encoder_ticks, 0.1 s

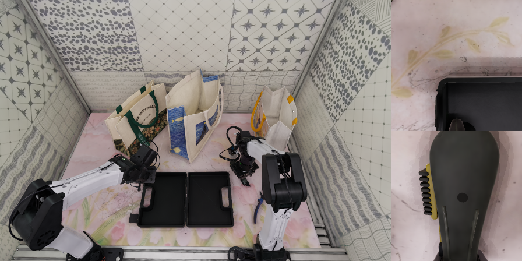R joints 6 109 70 -51 1 -20, 331 -273 15, -1 0 -100, 43 -90 0, 26. L joints -35 89 56 -37 -15 -32, 298 146 77, 40 0 -91, -1 -100 0, 0. Camera -112 -74 885, 63 2 -77, 1 -100 -1
2117,3288,2845,1469,2055,1818,26,1648,3061,2691,1626,1881,1689,0

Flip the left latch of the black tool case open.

2117,3288,2845,1469,2055,1818,0,1651,3084,2659,1672,1884,1685,0
